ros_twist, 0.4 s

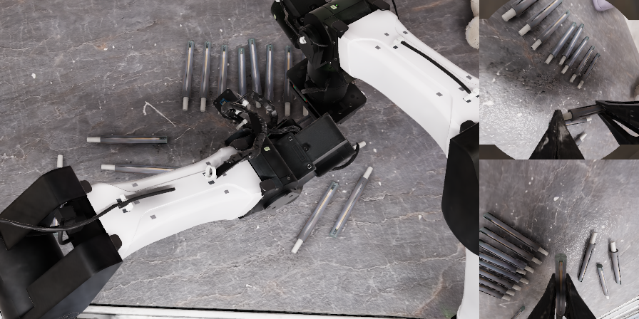R 353 -119 77, 4 -7 -100, -82 -57 1, 13. L 300 -50 70, 56 -6 -82, 52 -74 42, 0. Camera 6 13 838, 33 -1 -94, -2 -100 0

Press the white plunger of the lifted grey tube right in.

right_twist: {linear: {x: 0.000, y: -0.001, z: -0.001}, angular: {x: 0.01, y: 0.00, z: 0.00}}
right_gripper: {position: 0.000}
left_twist: {linear: {x: -0.001, y: -0.001, z: -0.002}, angular: {x: 0.01, y: -0.01, z: 0.00}}
left_gripper: {position: 0.000}
